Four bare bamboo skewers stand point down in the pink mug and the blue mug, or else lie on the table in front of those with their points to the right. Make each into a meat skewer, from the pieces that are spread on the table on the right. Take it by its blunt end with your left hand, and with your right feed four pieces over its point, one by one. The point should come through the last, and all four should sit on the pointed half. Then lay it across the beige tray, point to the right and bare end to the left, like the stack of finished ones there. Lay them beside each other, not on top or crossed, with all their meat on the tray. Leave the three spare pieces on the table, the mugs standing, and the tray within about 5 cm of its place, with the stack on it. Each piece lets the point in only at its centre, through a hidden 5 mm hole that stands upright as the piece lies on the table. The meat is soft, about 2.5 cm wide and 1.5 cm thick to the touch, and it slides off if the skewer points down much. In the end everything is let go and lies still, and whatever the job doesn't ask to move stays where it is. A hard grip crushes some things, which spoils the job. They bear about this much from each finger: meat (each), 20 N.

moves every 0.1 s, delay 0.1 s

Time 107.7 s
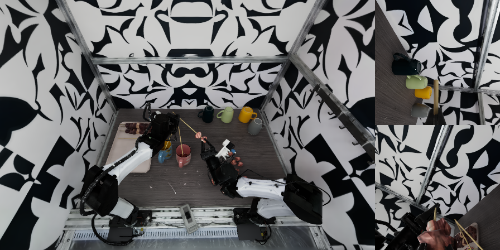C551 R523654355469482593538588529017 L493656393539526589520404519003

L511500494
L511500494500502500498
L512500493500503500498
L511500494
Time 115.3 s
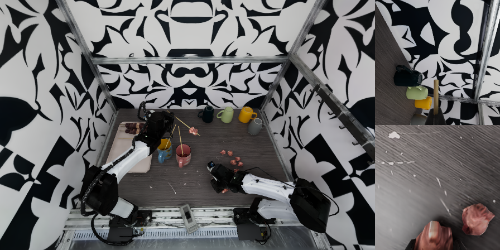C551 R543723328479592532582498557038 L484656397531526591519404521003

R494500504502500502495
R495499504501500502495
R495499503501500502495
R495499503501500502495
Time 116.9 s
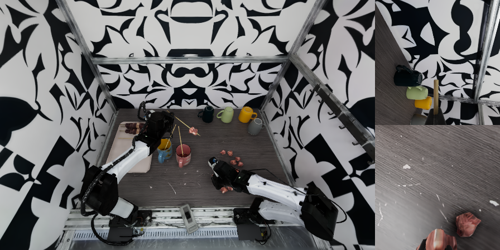C551 R541713332470586541585504553017 L484656397531526591519404521003

R492457511507511523500
R491458512507512524500
R490456514508512525500
R489455515509512527500
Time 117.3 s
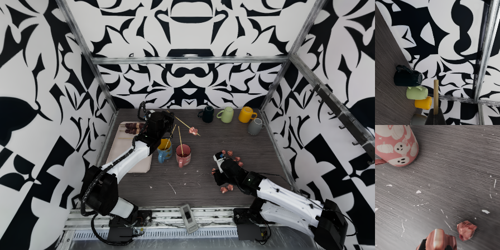C551 R540701335459575551588519544017 L484656397531526591519404521003

R489454517509512527500
R489454517510512528500
R489454518510512528500
R490452518511513528500
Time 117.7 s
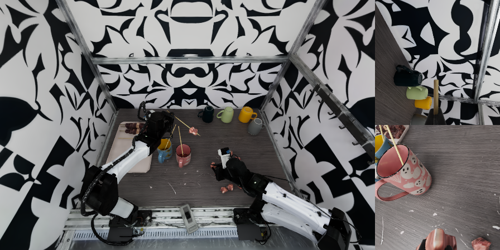C551 R537690339449560562586536536017 L484656397531526591519404521003

R490449520512513528500
R491447521513514529500
R490446519513514530500
R489446519513514530500
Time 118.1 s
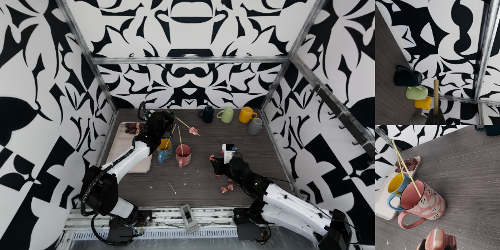C551 R534680344446542573580553529017 L484656397531526591519404521003

R489447519513514530500
R490450518514514530500
R491451516514514530500
R493453514514515531500
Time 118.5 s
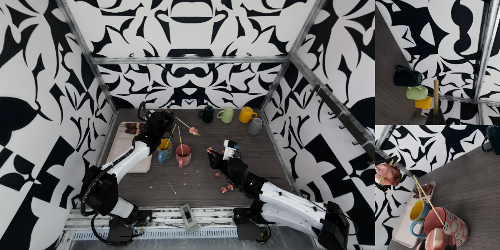C551 R530670349448522583570567525017 L484656397531526591519404521003

R494454513514515532500
R496458510515515532500
R498460509515515532500
R500463506513512528500
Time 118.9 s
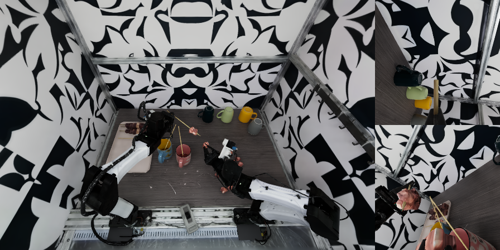C551 R525664353456503590557578525017 L484656397531526591519404521003

R503464503511510525500
R504466501510508521500
R501472500508505516500
R497477500506503512500
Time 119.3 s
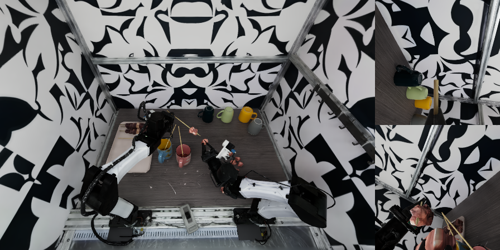C551 R524659355467489594545585526017 L484656397531526591519404521003

R497478500504501509500
R498478499504501508500
R499480499504500507500
R499482498503500506500
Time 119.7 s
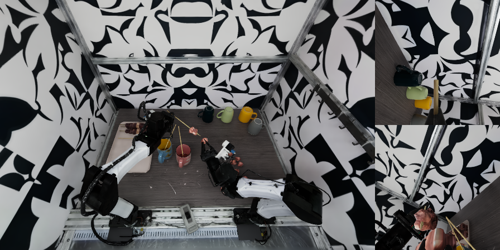C551 R524658356469486594542587527017 L484656397531526591519404521003

R498485498503499505500
R498486499502499504500
R498487499502499504500
R498490499502499503500
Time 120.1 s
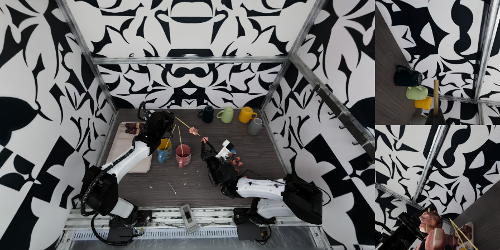C551 R523655356469484594540587528017 L484656397531526591519404521003

R499494498
R500497499
hold
hold
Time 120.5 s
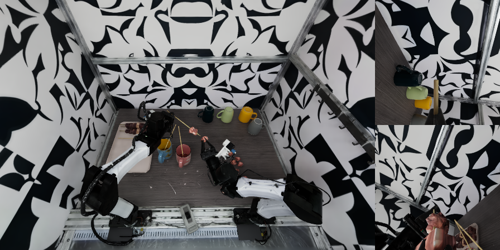C551 R523654355469482593538588529017 L484656397532526591519404521003

hold
L504500498
L508500497500502500498
L512500495500503500498
L515499493500504500498
L520500490500505500498
L523499489500506500498
L524500488499506500498
L523500488499506500498
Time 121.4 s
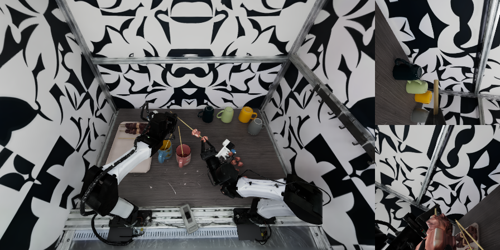C551 R523654355469482593538588530017 L490656395536526590520404520003

L521500489500505500498
L514500492500503500498
L512500493500503500498
L510500494
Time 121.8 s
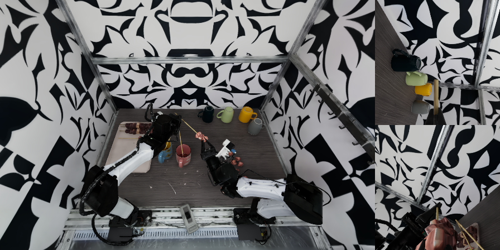C551 R523654355469482593538588530017 L495656392540526588521404519003

L511500493499503500498
L512500493499503500498
L512500493500503500498
L512500493500503500498
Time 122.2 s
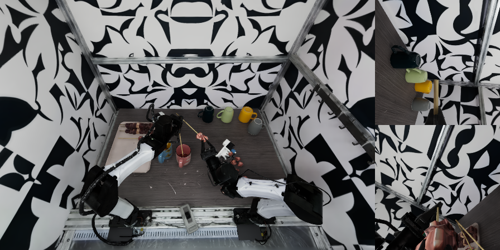C551 R523654355469482593538588530017 L497656390542526587521404518003

L510499494
L508500495
L506500496
L504500497
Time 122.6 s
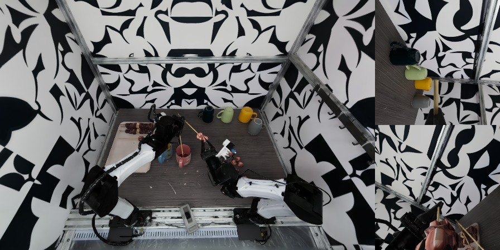C551 R523654355469482593538588530017 L499656389544526586521404518003

L503500498
L503500498
L503500498
L502500499
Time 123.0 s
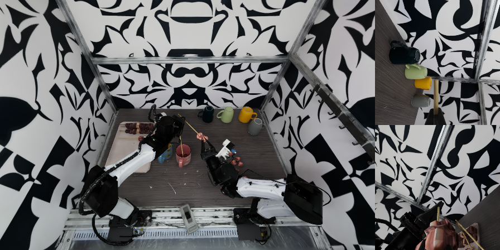C551 R523654355469482593538588530017 L500656389544526586521404518003

hold
hold
hold
R500501500500500499536
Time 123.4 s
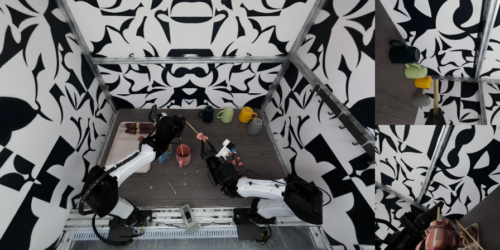C551 R523654355469482593538588530017 L500656389544526586522404518003

R500501500500501499536
R508499498500500499520
R516497497
R527497494498499498500
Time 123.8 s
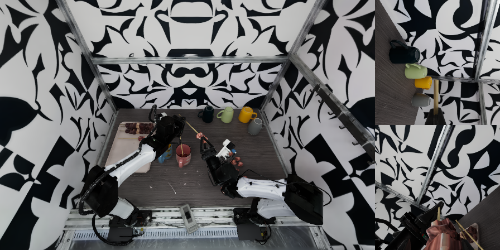C551 R525652355469481593537588531052 L500656389544526586522404518003

R534503492496499495500
R533518492492496487500 L497500502
R528532493489492481500 L494500504499499500498
R516551495485489475500 L487499508499497500498
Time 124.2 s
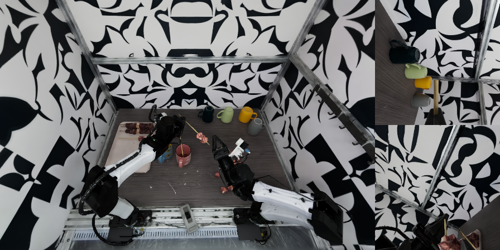C551 R537646352469479593538587532052 L500656389544526586522404518003

R504566495482487471500 L481499511499495500498
R495575494480486469500 L474499514500493500498
R494578493480486469500 L472500515499493500498
R497573491481487470500 L473500514499493499498
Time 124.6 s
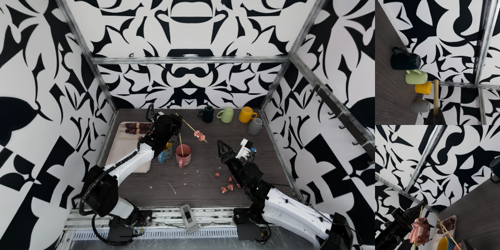C551 R542656351459497591554580527052 L495656392540526588521404519003

R499568489482487472500 L475500513499494499498
R500565488483487472500 L480500510500495499498
R502563488484488473500 L483500508500496499498
R503560488485488474500 L487499506499497499498
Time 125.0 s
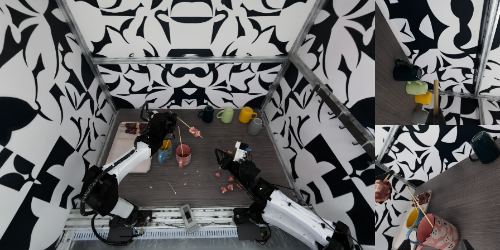C551 R543673348451523584570567522052 L488656395534526590519404520003

R503558488486488474500 L488499505
R504558488486488474500 L492500504
R504557488486489474500 L495500502
R505553488486489475500 L497500501
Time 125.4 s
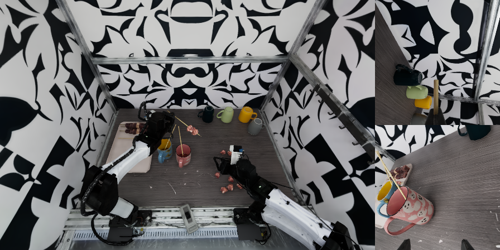C551 R544687345451545574583551523052 L485656397532526591519404520003

R506549489487489475500 L498499501
R506541491488490476500 L498499501
R505534493489490477500 L498500501
R504526495490490477500 L498499501
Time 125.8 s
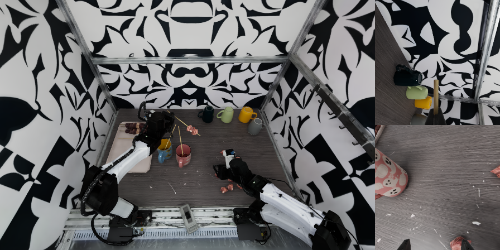C551 R546703342458567561591533527052 L484656397531526591519404521003

R504523495490490478500
R504516496493493483500
R505515495492493483500
R506515495492493482500
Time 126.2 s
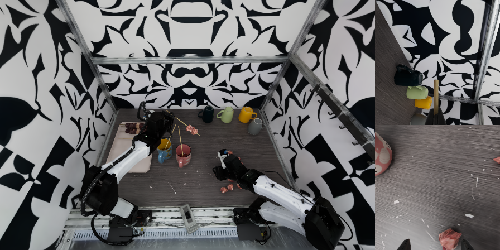C551 R546709341466580550592519533052 L484656397532526591518404521003

R505513497493495484500
R506514496493495484500
R507514495494496485500
R507513496494496485500
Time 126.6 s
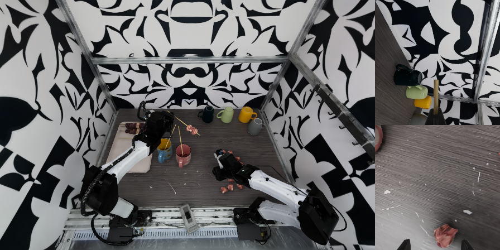C551 R546712340475587542591508540052 L484655397532526591518404521003

R507513496495497488500
R507512497496499491500
R507511497497500493500
R505509497498500494500
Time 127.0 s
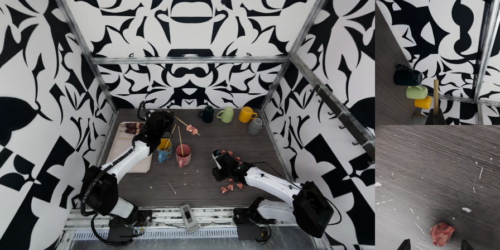C551 R546714339479590538591503542052 L484655397532526591518404521003

R505507498498501495500
R505506498498501495500
R505506498498501496500
R505506498498501496500
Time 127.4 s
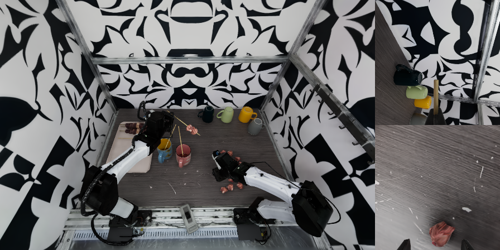C551 R547715339480590538590502543052 L484655397532526591518404521003

R504504498499501497500
R503503499
hold
hold
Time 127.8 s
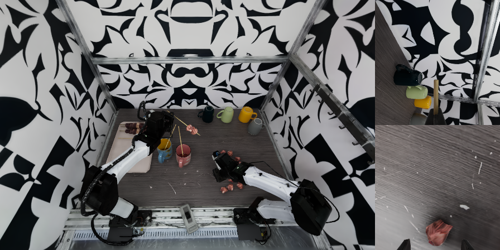C551 R548716339483591537590500543052 L484655397532526591518404521003

hold
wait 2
R500505499499500500495
R500509499499500500495
R500514500500500500495
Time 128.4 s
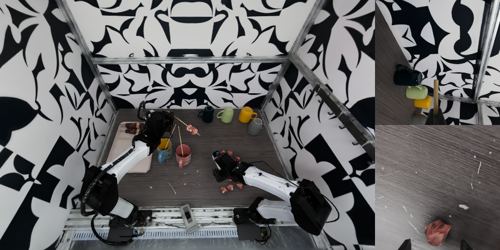C551 R548716339484592537591499542049 L484655397532526591518404521003

R500516500500500501495
R501517499500500501495
R501516500501500501495
R500513501501500501495
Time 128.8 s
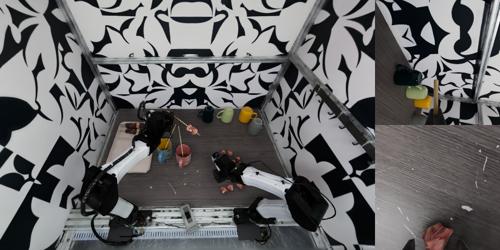C551 R548720339484592536591499542043 L484655397532526591518404521003

R500511501501500501495
R500508500501500501495
R501506500501500501495
R502505499501500501495
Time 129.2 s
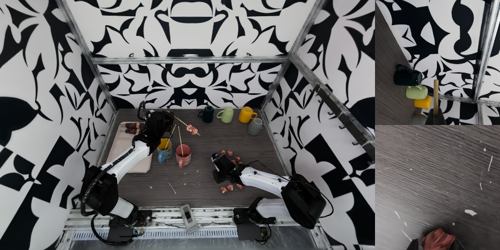C551 R548722339484592536591499542036 L484655397532526591518404521003

R502505498500500501495
R503505498500500500495
R503505498500500500495
R502504499500501500495
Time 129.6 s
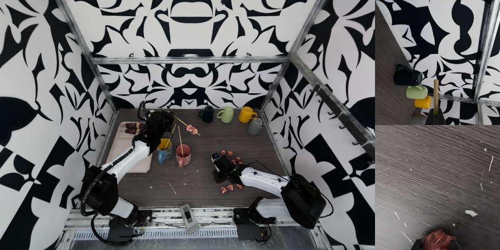C551 R548723339484592537591499542029 L484655397532526591518404521003

R501502500500501501495
R500500501500500501495
R500500500500500500495
R499492500500500501495
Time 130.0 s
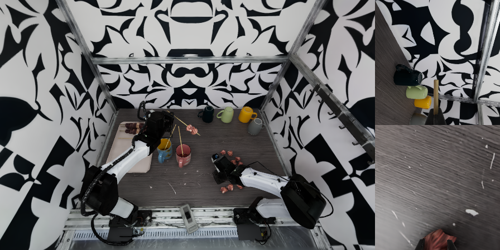C551 R548724339484591537591499542022 L484655397532526591518404521003

R499484500500500501495
R497471502502502505495
R494459504505504510495
R490451507508507516495
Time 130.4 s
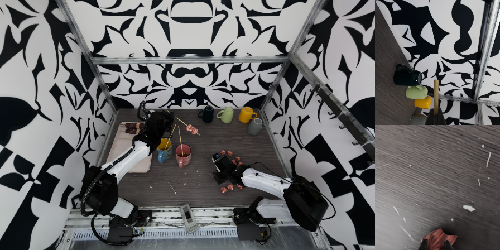C551 R548720338483591538591500542017 L484655397532526591518404521003

R489451508509509520495
R489453508509510522508
R488453509509510523500
R486453509509510524500
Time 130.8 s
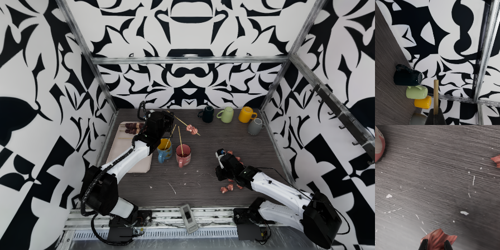C551 R546706341469581551593514534017 L484655397532526591518404521003

R485452511510510525500
R484450512511511526500
R483449513512511527500
R483448514513511527500
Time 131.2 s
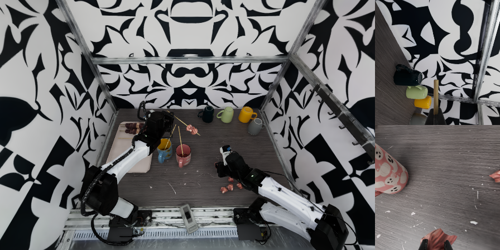C551 R543696343460570560592529527017 L484655397532526591518404521003

R483447513513510527500
R484447514514511527500
R485447514514511527500
R485446514515512528500
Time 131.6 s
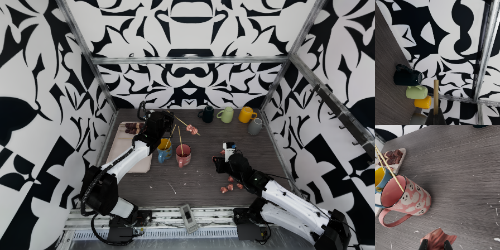C551 R539684346452553570585546523017 L484655397532526591518404521003

R485444515515512528500
R485443515516513529500
R486444515516513529500
R487449514515513529500
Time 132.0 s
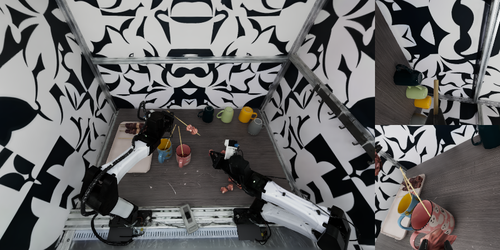C551 R533673349450533580576562522017 L484655397532526591518404521003

R489452513515513529500
R491455511515513530500
R492456509516513531500
R494458508516513532500
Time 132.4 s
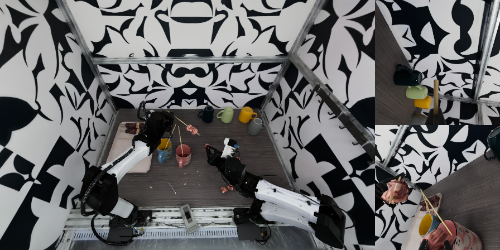C551 R528666352453514587564574522017 L484655397532526591518404521003

R495458507516513532500
R498461505515511528500
R500463502513509525500
R503466500511507520500
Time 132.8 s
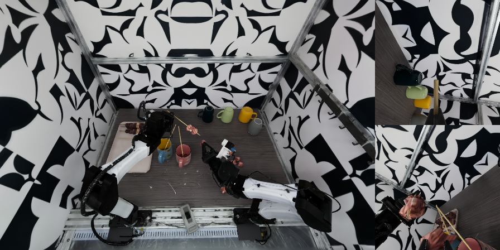C551 R524661355463493593549584526017 L484655397532526591518404521003

R501472500508505515500
R498477500506503511500
R497481500504502507500
R497482499504501506500
